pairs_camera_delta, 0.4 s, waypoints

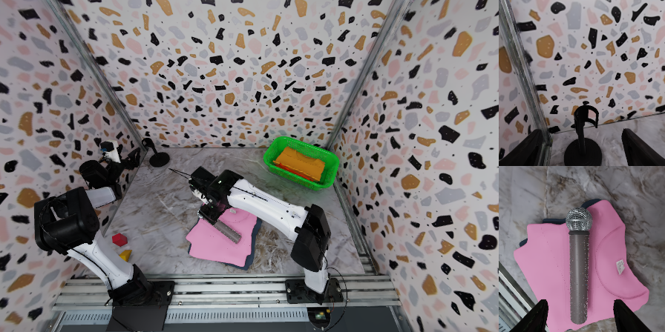R -129 170 661, -25 49 84, 57 -63 54, 59. L -537 -78 783, 14 -81 57, 99 16 0, 77. Camera 798, 1 -64 -77

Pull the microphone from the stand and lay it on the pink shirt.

R: grip=+1 | L: position x=-1 y=+0 z=+2 rotation rx=-0.1 ry=-0.1 rz=-0.1 grip=+1
